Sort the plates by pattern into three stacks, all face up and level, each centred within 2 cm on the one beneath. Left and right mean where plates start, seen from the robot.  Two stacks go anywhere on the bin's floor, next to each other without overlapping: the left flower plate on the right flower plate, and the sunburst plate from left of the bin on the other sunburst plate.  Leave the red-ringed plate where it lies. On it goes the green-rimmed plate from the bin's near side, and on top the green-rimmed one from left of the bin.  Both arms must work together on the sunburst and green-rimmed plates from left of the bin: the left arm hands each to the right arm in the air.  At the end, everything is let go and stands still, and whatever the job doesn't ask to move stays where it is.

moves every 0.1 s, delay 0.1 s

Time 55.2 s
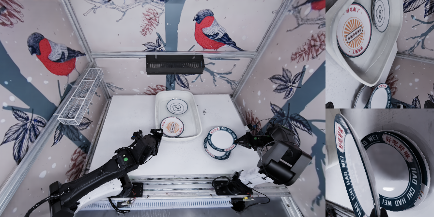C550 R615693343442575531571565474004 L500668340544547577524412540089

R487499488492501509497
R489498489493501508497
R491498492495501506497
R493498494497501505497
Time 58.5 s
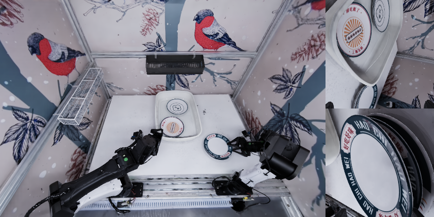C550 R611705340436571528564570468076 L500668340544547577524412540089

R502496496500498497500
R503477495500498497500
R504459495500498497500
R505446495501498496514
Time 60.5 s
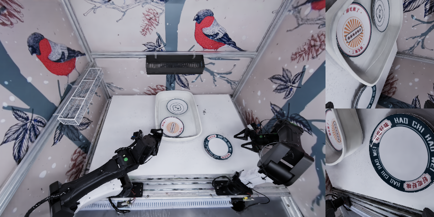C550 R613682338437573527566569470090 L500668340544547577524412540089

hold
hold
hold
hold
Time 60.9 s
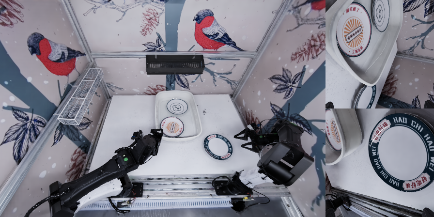C550 R613682338437573526566569470090 L500668340544547577524412540089

hold
hold
hold
hold
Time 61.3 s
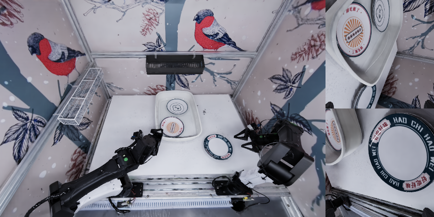C550 R613682338437573527566569470090 L500668340544547577524412540089

hold
hold
hold
hold
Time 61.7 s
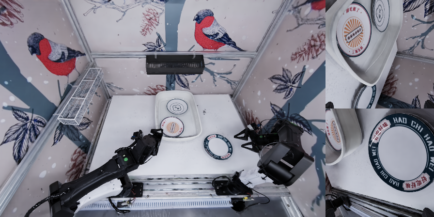C550 R613682338437573527566569470090 L500668340544547577524412540089

done
